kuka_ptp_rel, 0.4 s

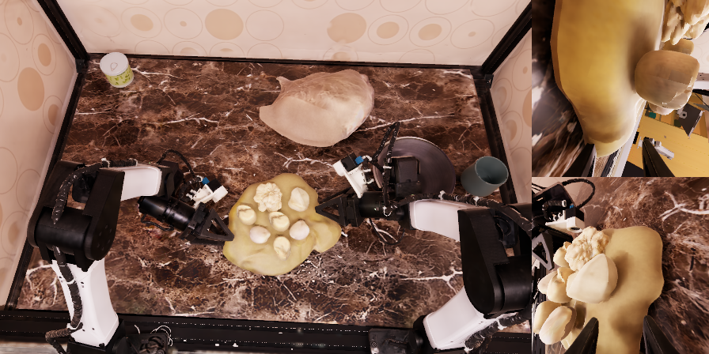R joints 11 101 38 1 -55 -10, 302 -133 48, 19 84 -50, 59 -51 -63, 43. L joints -14 122 60 -52 66 19, 231 95 37, -36 -85 -38, -4 -39 92, 42. Camera -2 8 866, 42 -1 -91, -1 -100 0

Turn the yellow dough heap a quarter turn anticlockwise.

R: PTP_REL {A1 3.45, A2 8.89, A3 15.20, A4 -18.70, A5 -0.42, A6 -15.02}
R: GRIP(41.5)
L: PTP_REL {A1 -3.04, A2 -4.24, A3 -5.69, A4 6.65, A5 0.58, A6 -0.92}
